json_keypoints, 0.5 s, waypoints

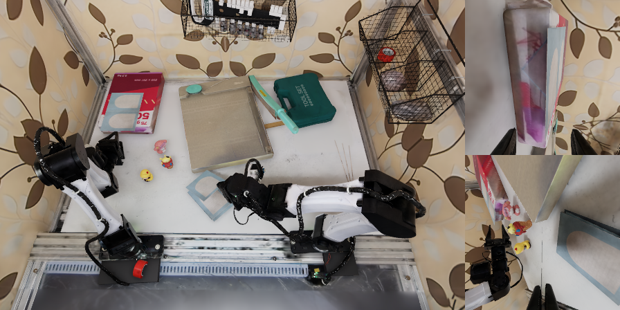R 163 11 121, 55 61 -57, -44 -38 -82, 1. L 391 404 65, 97 -4 -25, 25 0 97, 44. Camera -185 -30 919, 50 0 -87, -3 -100 -2
{"right": {"points": [97.7, -62.1, 189.8, 167.9, 15.1, 129.5, 158.6, 7.0, 112.2]}, "left": {"points": [274.7, 408.6, 95.1, 398.8, 404.3, 95.9, 382.6, 404.3, 33.7]}}

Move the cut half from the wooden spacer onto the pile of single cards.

{"right": {"points": [96.0, -66.2, 186.0, 166.6, 9.6, 124.5, 157.8, 1.9, 108.2]}, "left": {"points": [278.0, 411.3, 98.4, 402.1, 404.8, 103.3, 387.4, 405.6, 39.4]}}
